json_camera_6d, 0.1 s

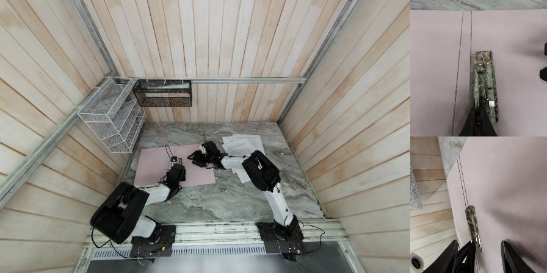R -89 151 870, -85 15 51, 48 63 61, 52. L -170 210 839, -8 -17 98, 99 -9 7, 7. Camera 802, 0 -63 -77
{"right": {"position": [-0.089, 0.151, 0.870], "rotation": [0.225, -0.759, 0.610, 0.479, 0.632, 0.610], "gripper": 0.052}, "left": {"position": [-0.170, 0.210, 0.839], "rotation": [-0.077, -0.980, -0.181, 0.993, -0.090, 0.069], "gripper": 0.007}}

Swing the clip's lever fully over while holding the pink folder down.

{"right": {"position": [-0.089, 0.151, 0.870], "rotation": [0.225, -0.759, 0.610, 0.479, 0.632, 0.610], "gripper": 0.052}, "left": {"position": [-0.172, 0.208, 0.841], "rotation": [-0.061, -0.981, -0.182, 0.996, -0.072, 0.054], "gripper": 0.000}}
